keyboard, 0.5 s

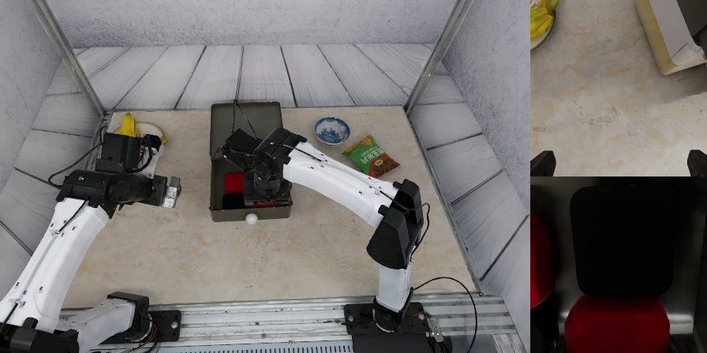R 10 690 411, -3 98 21, 100 2 7, 56. L -247 654 421, 13 82 55, 97 0 -22, 95. Camera 867, 1 82 57, 100 -2 0

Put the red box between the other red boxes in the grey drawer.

R> r1 z15
